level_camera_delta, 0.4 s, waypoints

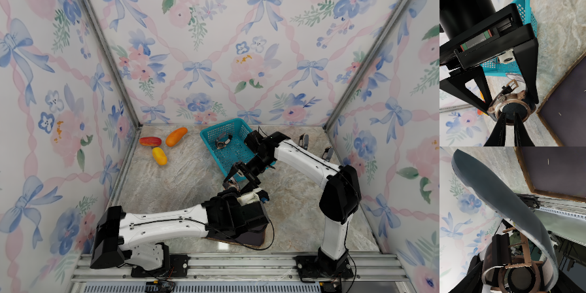R 64 658 350, -72 49 -49, 69 48 -54, 67. L 60 637 315, 11 56 82, 34 76 -56, 11. Camera 871, 2 77 63, 100 -2 0

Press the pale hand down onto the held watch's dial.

R500500500500500500495 L500503500499501501501
